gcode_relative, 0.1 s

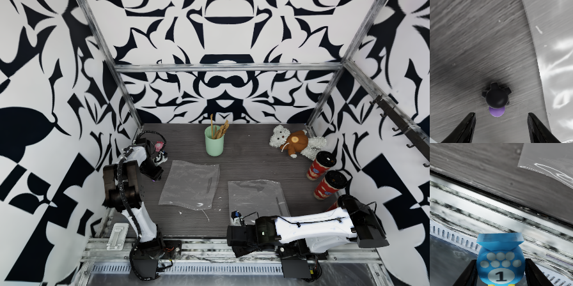R 3 -36 78, 1 22 -98, 33 -92 -20, 47. L 333 379 41, 5 0 -100, -49 -87 -2, 55. Camera -127 59 895, 62 0 -78, 0 -100 0

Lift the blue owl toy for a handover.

T1 G91 G1 X7.5 Y2.9 Z2.9 A3.1 B-1.8 C1.9 S36.7
T2 G91 G1 X-6.0 Y-12.5 Z1.4 A-2.7 B-1.5 C1.7 S56.3
